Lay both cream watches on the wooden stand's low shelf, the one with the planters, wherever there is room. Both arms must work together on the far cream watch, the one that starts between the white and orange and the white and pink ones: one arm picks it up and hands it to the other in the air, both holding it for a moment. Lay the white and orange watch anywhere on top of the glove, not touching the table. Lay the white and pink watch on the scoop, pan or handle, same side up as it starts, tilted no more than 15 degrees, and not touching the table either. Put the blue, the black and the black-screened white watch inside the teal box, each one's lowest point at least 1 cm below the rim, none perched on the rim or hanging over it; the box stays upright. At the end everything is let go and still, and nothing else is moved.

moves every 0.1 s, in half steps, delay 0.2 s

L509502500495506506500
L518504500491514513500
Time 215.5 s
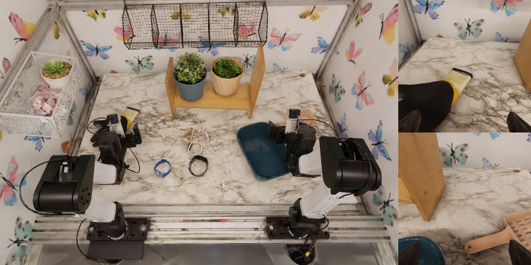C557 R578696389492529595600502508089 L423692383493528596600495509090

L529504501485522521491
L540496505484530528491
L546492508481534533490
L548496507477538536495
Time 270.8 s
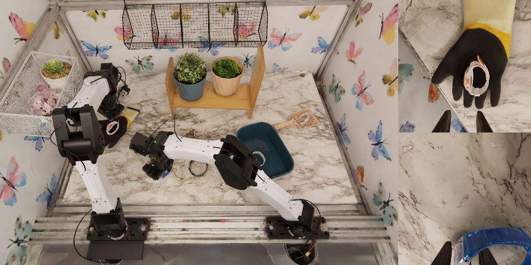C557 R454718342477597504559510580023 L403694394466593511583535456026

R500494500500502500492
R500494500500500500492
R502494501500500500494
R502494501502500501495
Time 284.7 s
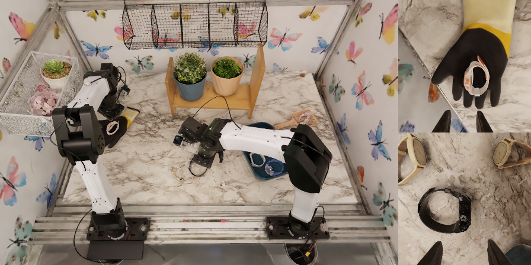C557 R500698351488595528533478592045 L403694394466593511583535456026

R498500504
hold
hold
hold
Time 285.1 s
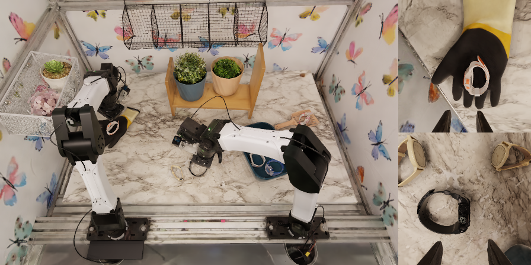C557 R499698351489595529533476591045 L403694394466593511583535456026

hold
R494522508
R490546515
R490564520
R496572521
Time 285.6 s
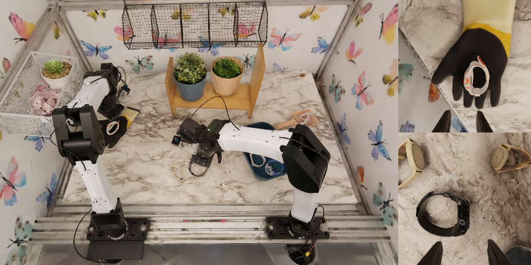C557 R498700352488595530533475591045 L403694394466593511583535456026

R503566515
R506556514
R506544514
R506538510
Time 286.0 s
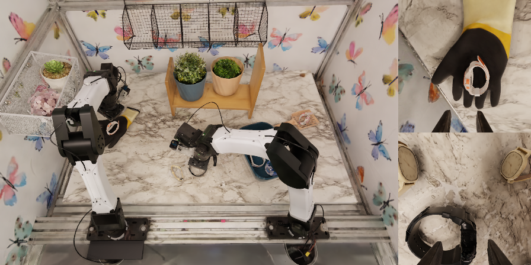C557 R496708354489595530532475592045 L403694394466593511583535456026

R508534506
R512532504
R515528501
R516526499
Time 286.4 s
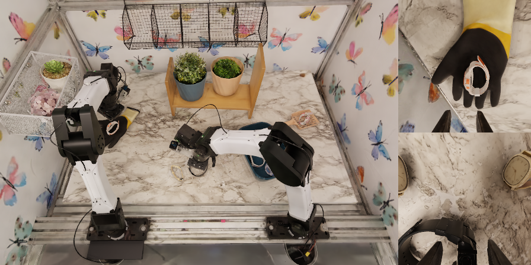C557 R495712356487594531532474591045 L403694394466593511583535456026

R517522497
R517520497
R520520497495502497495
R520518497495502497495
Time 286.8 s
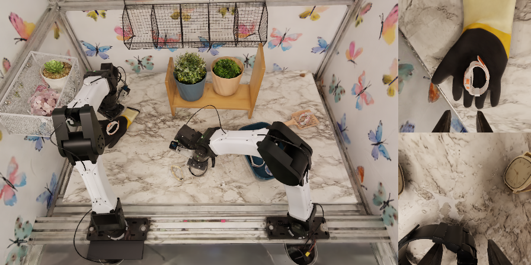C557 R494713356487594531532474591045 L403694394466593511583535456026

R520518497495502497492
R518516496495502497492
R514514494495502497492
R507508495496502498492
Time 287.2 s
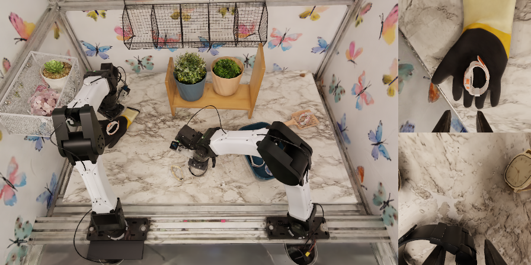C557 R495714357487594531532474591036 L403694394466593511583535456026

R502504496498500499492
R502504496498500499492
R503502499500500500492
R504502497500500500492
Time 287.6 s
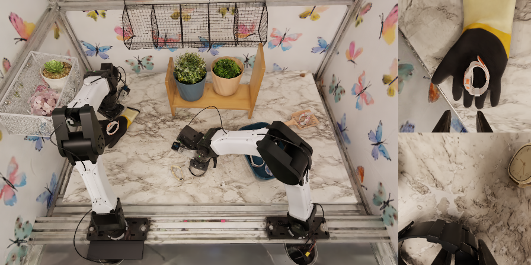C557 R496715356488595530532475591023 L403694394466593511583535456026

R504502497500500500492
R504502497498500499495
R504502497498500499495
R504484497500500500506
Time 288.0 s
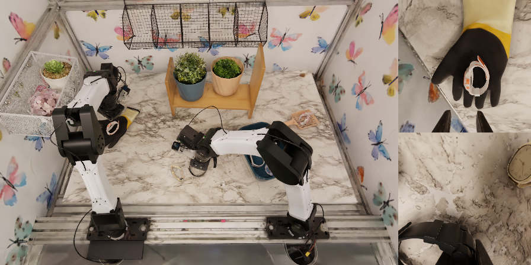C557 R496715357488595530533475591020 L403694394466593511583535456026

R504464497
R504436497
R503406499
R497392501
R490386506505500507500
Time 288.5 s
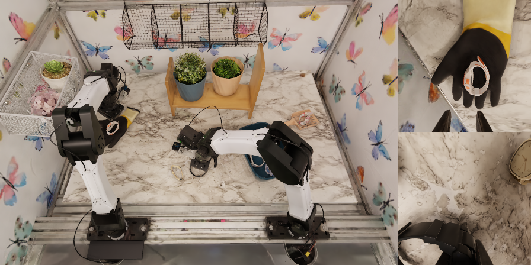C557 R497715356490596528532476592020 L403694394466593511583535456026

R493412505505500507500
R496440503504500505500
R497458501
R494460504504500506500
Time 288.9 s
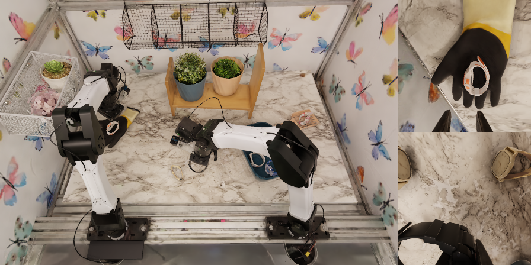C557 R497705356490596528532477592020 L403694394466593511583535456026

R490460506505500507500
R487458507507500508500
R486460509507500508500
R491468509505502507500
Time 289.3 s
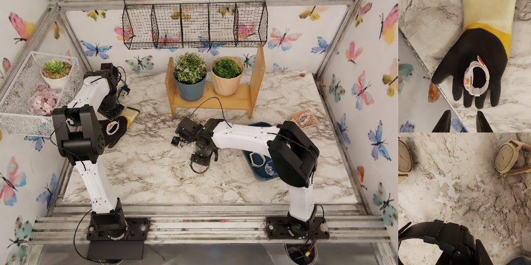C557 R498704355491596527531477592020 L403694394466593511583535456026

R496482507
R502498501
R503506499
R503506499
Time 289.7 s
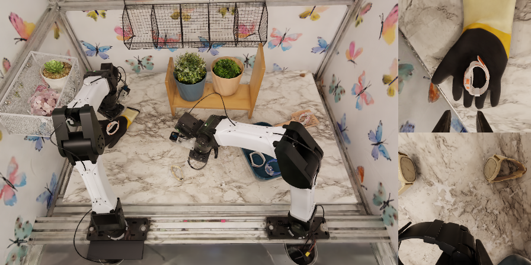C557 R496699356488595529532476592020 L403694394466593511583535456026

R502506501
R502506501
R502506501
R500506500
R500504500
R500506500
R502506501
R500504500
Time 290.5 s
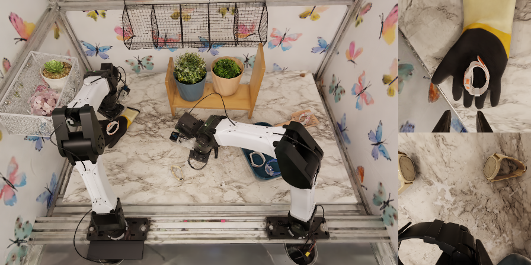C557 R497699356488595529533476591020 L403694394466593511583535456026

R501506498
R501504498
R500504500
R500504500
R500504500
R527494509500510500500
R555486519500520500500
R556482518500520500500
R567466523502524501500
R570454522503526504500
R583452522501530503500
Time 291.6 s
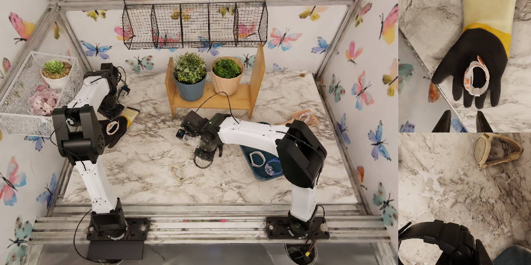C557 R504699360492595530541476588020 L403694394466593511583535456026

R571462516502526501500
R571468516501526498500
R576474514501528498500
R586474517498532499500
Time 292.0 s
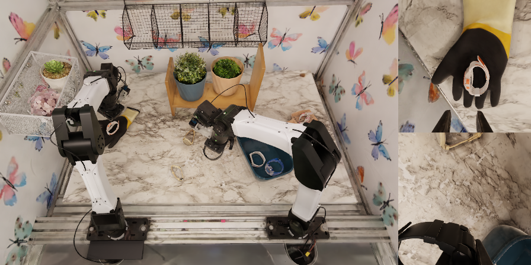C557 R514694364496595532554476580020 L403694394466593511583535456026

R570474513500524500500
R571476516500526500500
R574482513500526500500
R587484515500530500500
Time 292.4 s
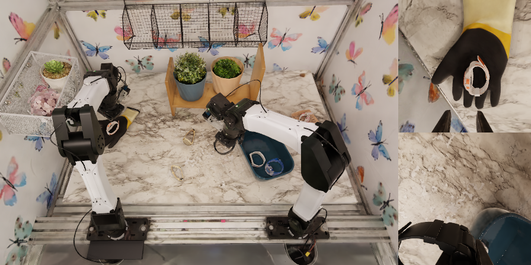C557 R525692368501595532566476572020 L403694394466593511583535456026

R569484511500524500500
R566486511502524501500
R569490515502526501500
R581494517500530500500
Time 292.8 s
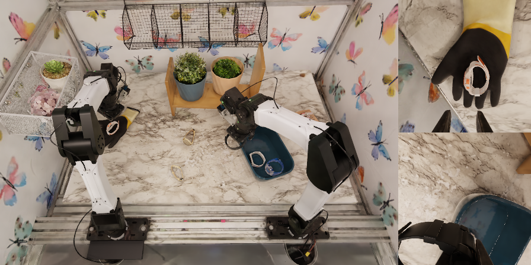C557 R537691372506595531575476561020 L403694394466593511583535456026

R562492514502524501500
R561502513502522501500
R562512514502522501500
R572522521504526502500
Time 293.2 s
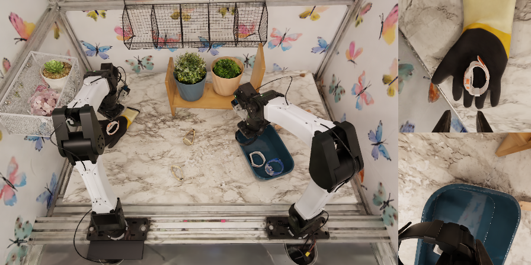C557 R547692375511595529583476550020 L403694394466593511583535456026

R556512522505522503500
R535532520505514503500
R519550519504508500500
R517566515502506501500
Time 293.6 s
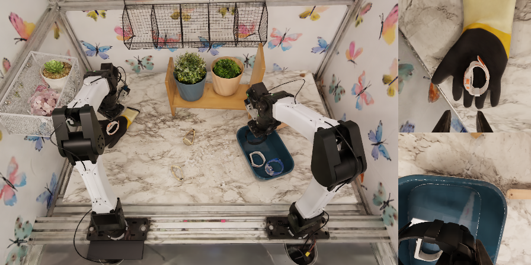C557 R558696378514595528589476539020 L403694394466593511583535456026

R512566515
R509554518
R503542517506500501500
R499526515
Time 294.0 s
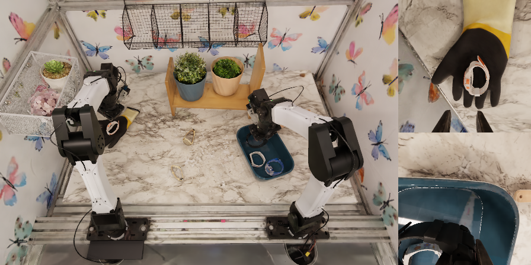C557 R560706378515595526590476537020 L403694394466593511583535456026

R501524512
R502522510
R504526505
R505522503
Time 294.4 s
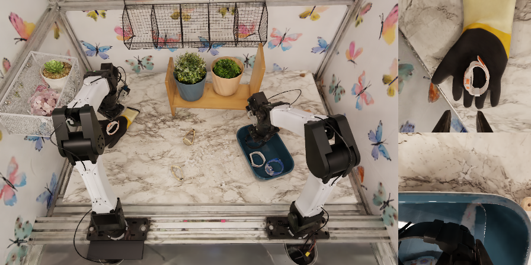C557 R559709380514595529590475536020 L403694394466593511583535456026

R505520503
R504520505
R504520502
R504520500
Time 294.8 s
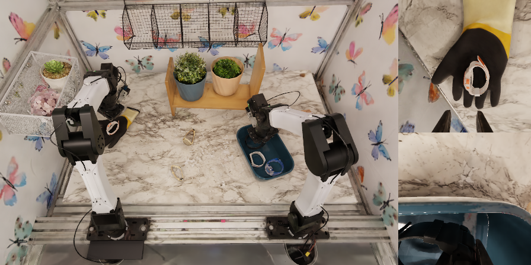C557 R559712381514595529590475536020 L403694394466593511583535456026

R505518498
R504514500
R505512498
R504508500
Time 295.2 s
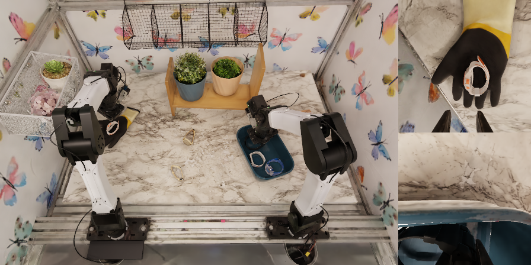C557 R559714381514595529590475536020 L403694394466593511583535456026

R505508498
R505508498
R505508498
R504508497
R502504496
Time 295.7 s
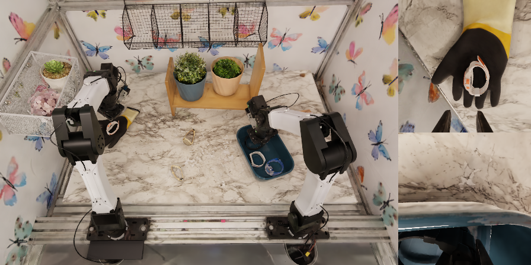C557 R560714381514595529590475536020 L403694394466593511583535456026

hold
hold
R501502498500500500514
R501502498500500500514
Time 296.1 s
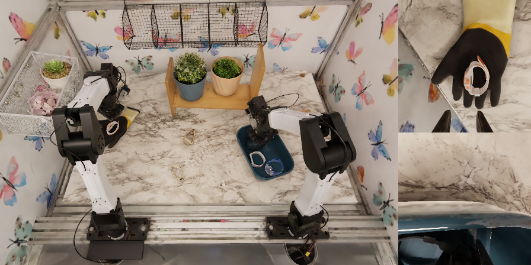C557 R560715381515595529590475537020 L403694394466593511583535456026

R501500498499500502509
hold
hold
hold
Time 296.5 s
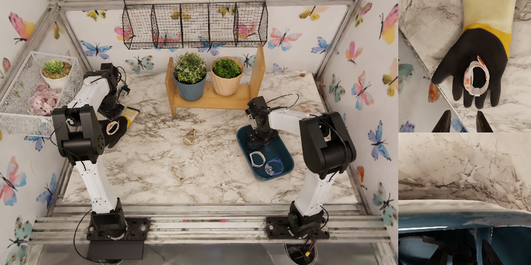C557 R560715381515595528590475537033 L403694394466593511583535456026

R492474494
R489448486
R487412482
R485376486
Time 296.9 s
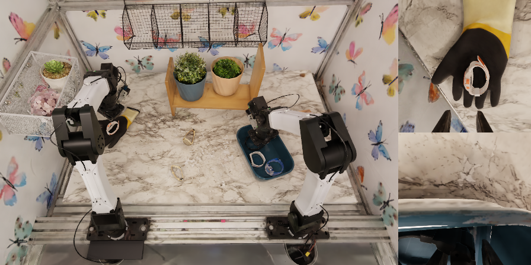C557 R561715379515595526589475537033 L403694394466593511583535456026

R462368478510500507500
R444384460511500510500
R431434442510498512506
R426472438511500514506
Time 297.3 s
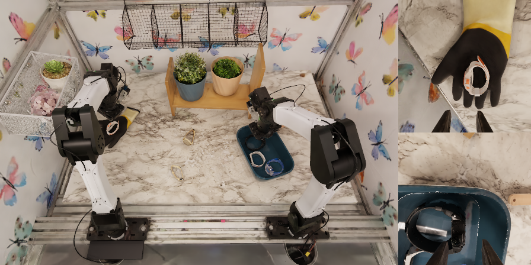C557 R556697378512594532589476538033 L403694394466593511583535456026

R426498442514502516500
R450504461512504513500
R446498474519506516500
R437492479524506519500
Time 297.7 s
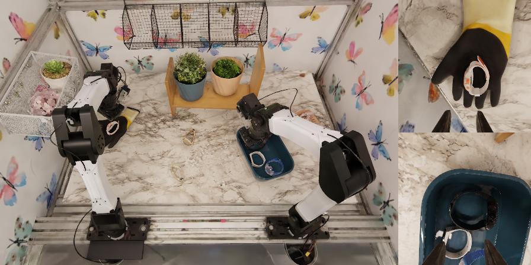C557 R545697367506594534588479542039 L403694394466593511583535456026

R420494468527504523500
R438488480522504518500
R440488485523506521507
R437488483525508522507
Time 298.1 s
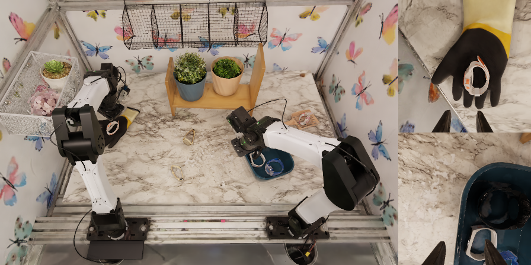C557 R537699362500592540589481542039 L403694394466593511583535456026

R425492471527504523500
R438488480521504520500
R440486485522506523500
R434486484526508524500
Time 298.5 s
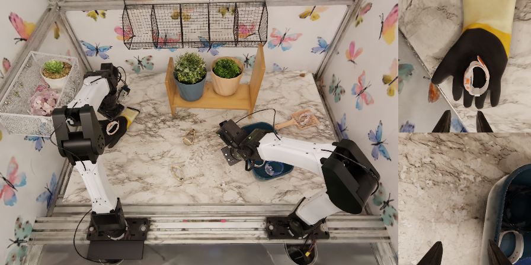C557 R527701356494589546589484543045 L403694394466593511583535456026

R422492472527506525500
R438490480520504522500
R440492485520508522507
R438496481520508522507
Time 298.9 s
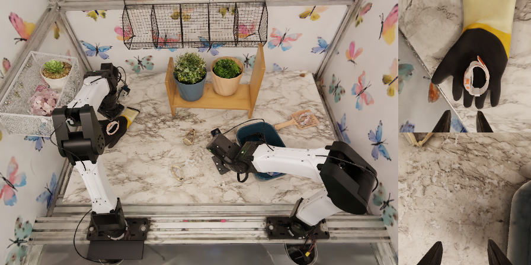C557 R516702349484583554588487545045 L403694394466593511583535456026

R424504468522506523500
R441502474518504518500
R442498482519508521500
R436494481521508524500
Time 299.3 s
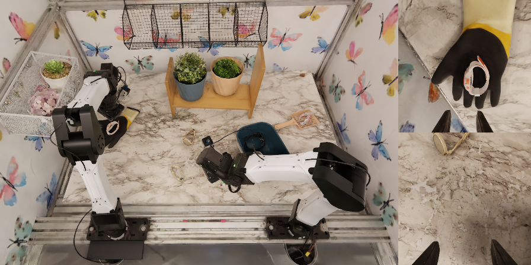C557 R508703345479579558588490545052 L403694394466593511583535456026

R424498468523506525500
R439496475519504521500
R442492482519506523507
R440486485519508523507
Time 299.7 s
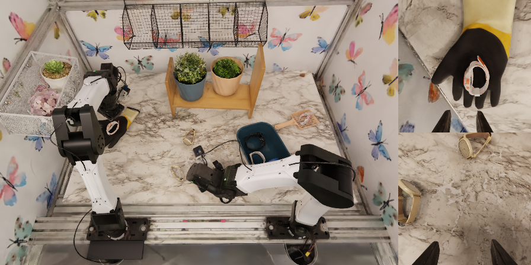C557 R498707338473572564588492547052 L403694394466593511583535456026

R435488478519506523500
R436486476518504523500
R447476489515506523500
R453472496513508522500
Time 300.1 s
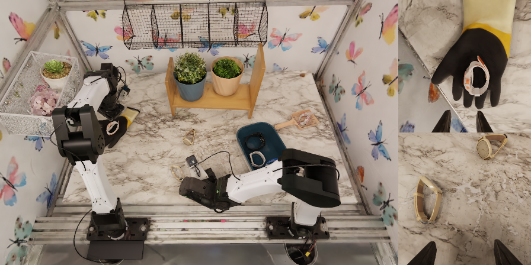C557 R492709335470567567588492547058 L403694394466593511583535456026

R457474496511506522500
R459478492511506519500
R464482491510504516500
R466482492510504516500
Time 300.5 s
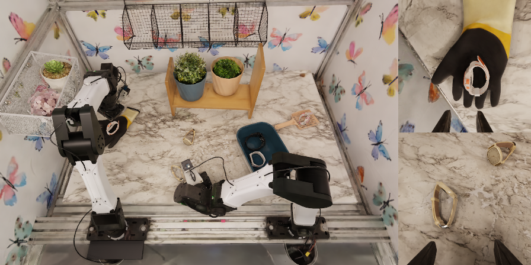C557 R487709333466562571588495547058 L403694394466593511583535456026

R466480492508504515500
R466480492508504515500
R468480493508504515500
R475480496506504514500
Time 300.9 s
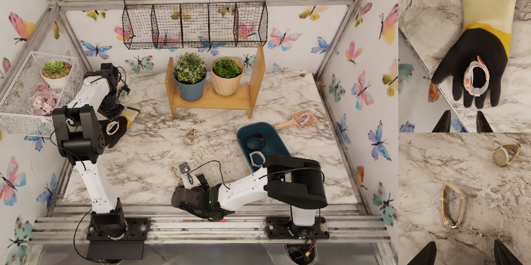C557 R484709331465560572588496547058 L403694394466593511583535456026

R480482499505504512500
R482482500505506512500
R484482501503506511500
R485482499503504511500
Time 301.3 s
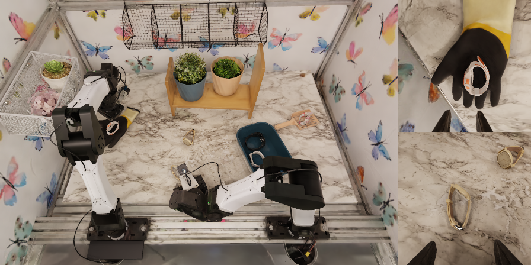C557 R483709331464559572588497547058 L403694394466593511583535456026

R487484498504504509500
R492490498504502506500
R496494500
hold
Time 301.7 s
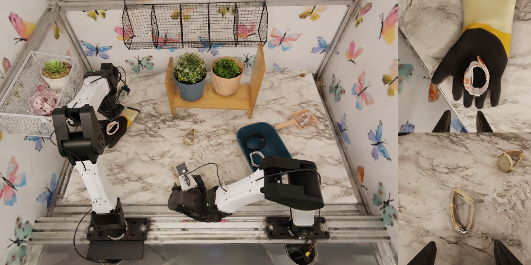C557 R482707331463556574589499546058 L403694394466593511583535456026

hold
hold
hold
R489514517
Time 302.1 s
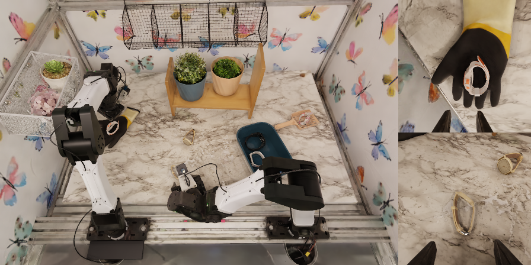C557 R481707331462555574589500545058 L403694394466593511583535456026

R477528536
R471536548498498499505
R471538552498496499505
R473528544497494501500
R472522533497492501500
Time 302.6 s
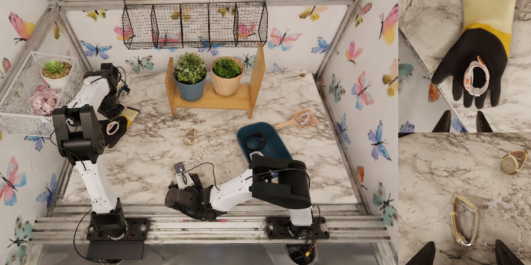C557 R478712337465555576590499543063 L403694394466593511583535456026

R475516523497492501500
R479514519497492501500
R486512515497492501500
R488512514498494499500
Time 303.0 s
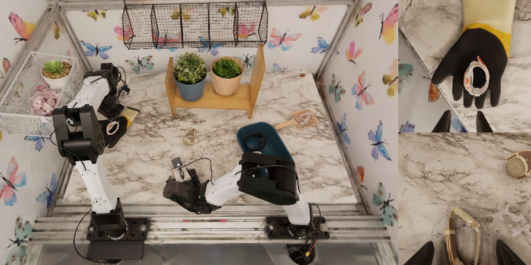C557 R475715341464555575590500543063 L403694394466593511583535456026

R489510512498494499500
R490510511498494499500
R492508507498494499500
R495506504498494499500
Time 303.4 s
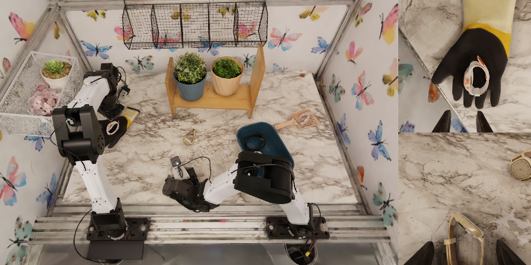C557 R474717343463555575590500544063 L403694394466593511583535456026

R496504503496494498495
R496504503496494498495
R496504503496496498492
R499502502498496499492
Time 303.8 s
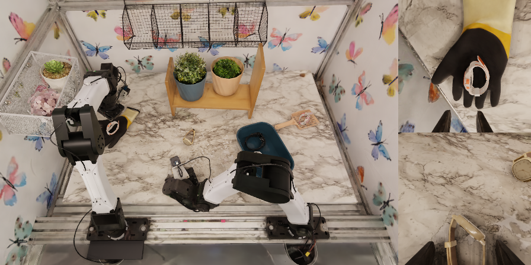C557 R474717343463555575590500545058 L403694394466593511583535456026

R498502499498496499492
R498502499498498499492
R500502500500500500492
R502500501500500500492
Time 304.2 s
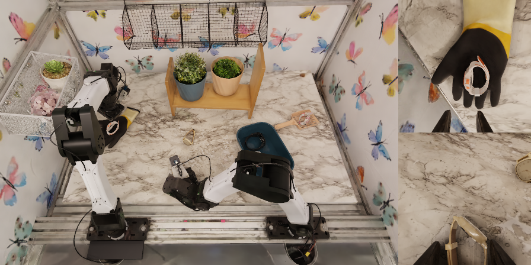C557 R473717343461556573589500546047 L403694394466593511583535456026

R502500501500500500492
R502500501500500500492
R503500499500500500492
R503500499500500500495
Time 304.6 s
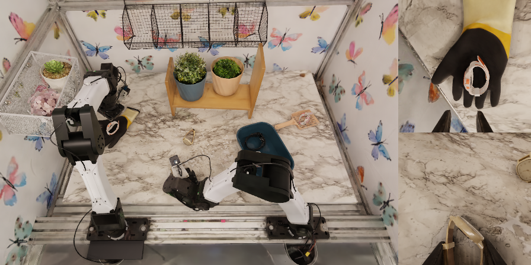C557 R473718344461556573589500546038 L403694394466593511583535456026

R503500499500500500495
R503480499500500500506
R503462499
R503434499
